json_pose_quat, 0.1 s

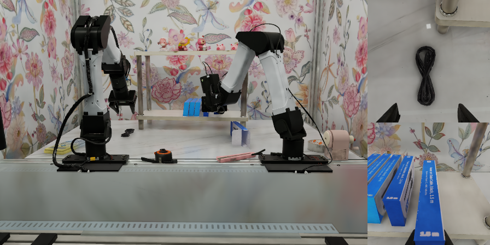R 422 -91 124, 97 -11 -21, -10 -99 5, 22. L 373 285 107, 56 -3 -83, -5 -100 0, 61. Camera -1071 -17 333, 98 4 -19, 4 -100 -1
{"right": {"position": [0.422, -0.091, 0.124], "rotation": [0.053, 0.779, -0.024, 0.625], "gripper": 0.022}, "left": {"position": [0.373, 0.285, 0.107], "rotation": [0.007, 0.955, -0.026, 0.295], "gripper": 0.061}}

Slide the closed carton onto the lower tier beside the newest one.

{"right": {"position": [0.447, -0.086, 0.123], "rotation": [0.031, 0.762, -0.012, 0.647], "gripper": 0.020}, "left": {"position": [0.373, 0.287, 0.083], "rotation": [0.006, 0.956, -0.025, 0.293], "gripper": 0.063}}
